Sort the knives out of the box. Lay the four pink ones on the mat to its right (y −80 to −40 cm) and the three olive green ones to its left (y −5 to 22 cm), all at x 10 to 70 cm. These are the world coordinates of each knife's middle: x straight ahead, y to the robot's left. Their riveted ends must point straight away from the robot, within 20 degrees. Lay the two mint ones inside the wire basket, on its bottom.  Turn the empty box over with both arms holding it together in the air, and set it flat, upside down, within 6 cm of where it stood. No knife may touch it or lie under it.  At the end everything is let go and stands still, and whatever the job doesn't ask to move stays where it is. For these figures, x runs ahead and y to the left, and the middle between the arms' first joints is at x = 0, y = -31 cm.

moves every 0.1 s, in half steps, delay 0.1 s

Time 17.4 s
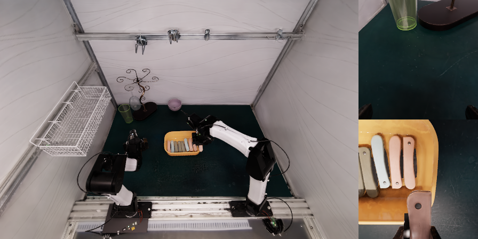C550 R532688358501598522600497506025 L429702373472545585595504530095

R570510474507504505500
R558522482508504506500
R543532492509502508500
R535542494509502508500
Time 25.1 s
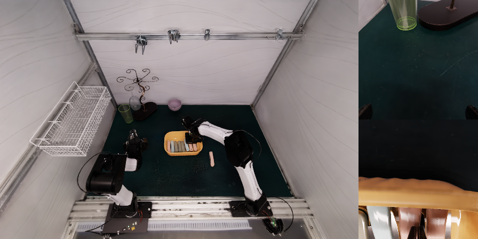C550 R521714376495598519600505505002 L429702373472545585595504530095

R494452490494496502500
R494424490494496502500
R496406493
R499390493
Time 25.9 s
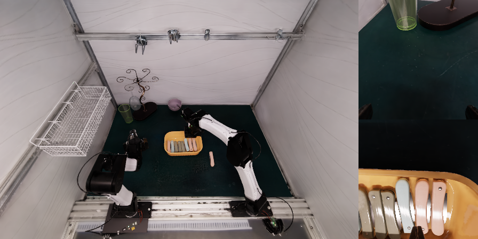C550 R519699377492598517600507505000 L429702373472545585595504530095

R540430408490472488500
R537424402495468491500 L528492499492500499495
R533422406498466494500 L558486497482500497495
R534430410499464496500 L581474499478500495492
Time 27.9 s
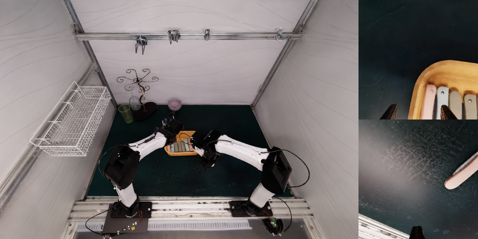C550 R540695326508600497577496564000 L480694373482580557598507521044

R515506447497476505500 L556518479470496499495
R512506450498476507500 L555520472467498499500
R513510447498476507500 L555520472466498500500
R519518436495472507500 L567518477465498499500
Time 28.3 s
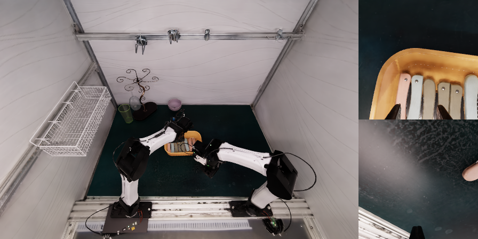C550 R543701317510599494569498572000 L492695373485587547598507519038

R514510449495476507500 L550518476469498500500
R504494473498466510500 L544520468470498502500
R495482491500458513500 L531518468471498503500
R493478495500452513500 L530514474474496504500
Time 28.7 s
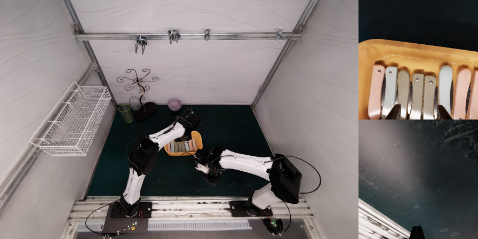C550 R546705310512599492559500581000 L503696373488592538598506518038

R498478494499454511500 L523516475477498504500
R501480492498458510500 L518516474478498505500
R502480493498464507500 L510514475480498504500
R503480492498470507500 L509512479483498504500
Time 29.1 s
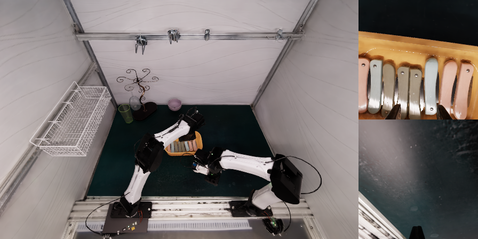C550 R545705310510599493542502591000 L509697372489594531598505517038

R503480492498472507500 L506512479484498506500
R503480492498474507500 L509512479484498506500
R502480493498474507500 L510514481484498506500
R503480492500480506500 L504514480485498505500
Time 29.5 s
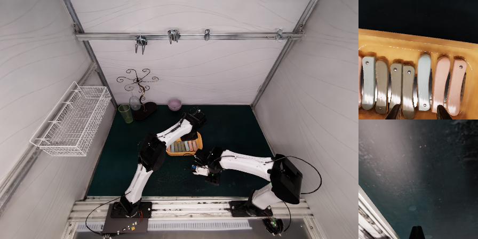C550 R545705310510599493530504595000 L512697372490596528598505517038

R503480492495438510500 L496514480487498506500
R503480492492396512500 L490512482490496506500
R503480492489360515500 L490510485491496508500
R503480492487342516500 L491510487492498506500
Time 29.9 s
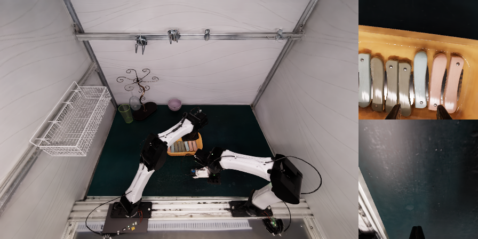C550 R545705310510599493501507600000 L513697371490596526598505516038

R503480492487334516500 L492510488492498506500
R503480492487328516500 L492508488494498505500
R503480492487326516500 L495506491495498504500
R505478490487324516500 L498502494
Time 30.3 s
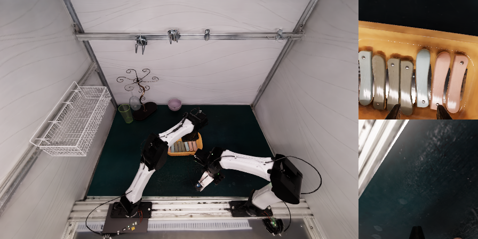C550 R545705310510599493431512572000 L512698370489597523598508517038

R507478489489372512500
R507478489494418508500
R507480489497456505500
R507480489498476504500
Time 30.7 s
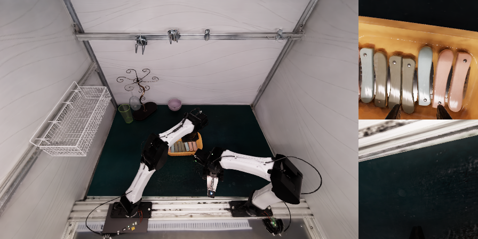C550 R545705310509599494403510521000 L512698370488597522598508518038

R507480489498486504500
R508480488497492503500
R508482488
R510488487
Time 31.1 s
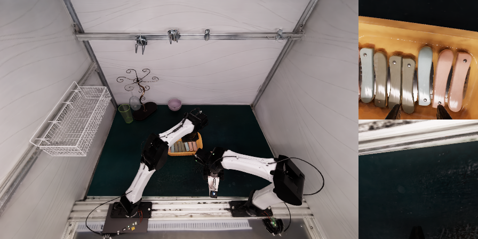C550 R545704310507600495401508514000 L512698370488597522598508518038

R508494491
R503496495
hold
hold
